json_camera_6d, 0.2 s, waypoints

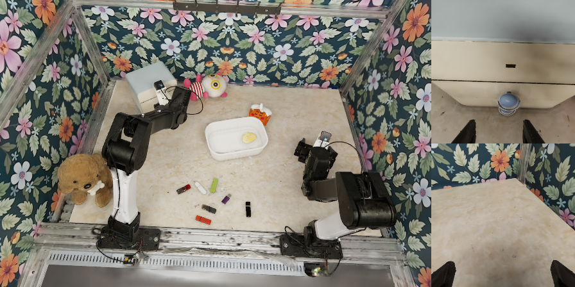R 385 7 1009, 35 -58 74, 93 32 -19, 92. L -219 -158 1092, -48 -32 82, 84 -45 31, 46. Camera 944, 2 -54 -84
{"right": {"position": [0.385, 0.007, 1.009], "rotation": [0.127, -0.752, -0.647, 0.929, 0.320, -0.188], "gripper": 0.092}, "left": {"position": [-0.219, -0.158, 1.092], "rotation": [-0.265, -0.834, -0.484, 0.838, -0.447, 0.311], "gripper": 0.046}}

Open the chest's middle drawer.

{"right": {"position": [0.385, 0.006, 1.009], "rotation": [0.127, -0.751, -0.647, 0.929, 0.320, -0.188], "gripper": 0.092}, "left": {"position": [-0.220, -0.164, 1.112], "rotation": [-0.253, -0.853, -0.456, 0.854, -0.418, 0.309], "gripper": 0.045}}
